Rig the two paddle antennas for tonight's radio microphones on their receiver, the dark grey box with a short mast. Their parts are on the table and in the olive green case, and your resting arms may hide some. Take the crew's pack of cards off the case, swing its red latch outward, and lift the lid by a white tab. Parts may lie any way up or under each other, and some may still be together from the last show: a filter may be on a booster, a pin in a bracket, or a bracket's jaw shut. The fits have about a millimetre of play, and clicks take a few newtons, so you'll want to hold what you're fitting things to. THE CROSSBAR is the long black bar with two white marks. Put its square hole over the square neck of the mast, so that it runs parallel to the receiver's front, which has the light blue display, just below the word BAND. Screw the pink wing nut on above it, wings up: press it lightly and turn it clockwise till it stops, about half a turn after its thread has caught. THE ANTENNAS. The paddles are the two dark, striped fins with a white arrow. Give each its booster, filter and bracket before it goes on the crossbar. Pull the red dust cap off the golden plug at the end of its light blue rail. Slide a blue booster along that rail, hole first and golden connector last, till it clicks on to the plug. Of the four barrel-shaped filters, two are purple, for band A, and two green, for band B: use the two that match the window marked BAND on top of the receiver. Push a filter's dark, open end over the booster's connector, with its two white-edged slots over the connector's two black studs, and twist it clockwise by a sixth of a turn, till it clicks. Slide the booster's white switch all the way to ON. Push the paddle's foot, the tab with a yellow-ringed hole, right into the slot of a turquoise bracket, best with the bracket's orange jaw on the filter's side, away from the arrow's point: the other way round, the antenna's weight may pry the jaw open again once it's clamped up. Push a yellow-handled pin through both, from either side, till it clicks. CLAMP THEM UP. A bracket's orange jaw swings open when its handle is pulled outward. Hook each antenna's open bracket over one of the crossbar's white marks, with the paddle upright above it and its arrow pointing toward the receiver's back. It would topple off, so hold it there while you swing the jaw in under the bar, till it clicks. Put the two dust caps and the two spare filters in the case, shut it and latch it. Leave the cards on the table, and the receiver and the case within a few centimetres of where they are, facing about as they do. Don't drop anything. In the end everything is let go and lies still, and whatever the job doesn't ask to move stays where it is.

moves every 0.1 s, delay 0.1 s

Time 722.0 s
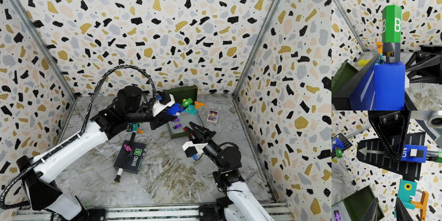C551 R523642348433477571544411514015 L509629353589534531525519405032

R468521483504488485500 L452512489504496521490
R469522484504488485500 L451516487503496522490
R468523483503488485500 L450518485502497523490
R469523483503488485500 L449518483501497523490
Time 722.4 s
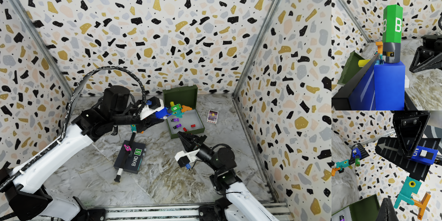C551 R513647342422484561531406514000 L496629349582545535523530407032

R469524484503488485500 L449519482501498523490
R470522485504488485500 L449520481501499523490
R479515489503491489500 L461518486499499518490
R479512489504491490500 L461520486498499519490
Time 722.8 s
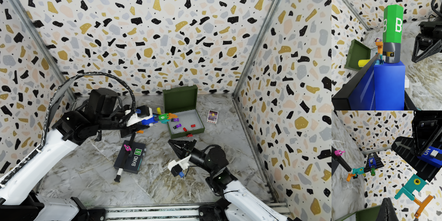C551 R504655337414495551516403516000 L483631344573557538518537409032

R476509487505490490500 L460523485497500520490
R470510484505487489500 L454526482496500522490
R478504489505490491500 L462521484497500517490
R478502490506491492500 L462523482495501518490
